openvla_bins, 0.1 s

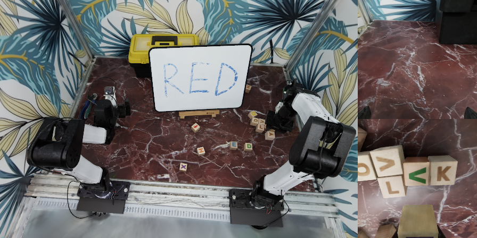R 402 49 851, -1 50 87, 92 34 -19, 29. L -289 -84 910, -5 -61 79, 100 -2 4, 93. Camera 841, 1 -49 -87

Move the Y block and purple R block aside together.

133 134 127 128 124 121 0 128 128 128 128 128 128 255
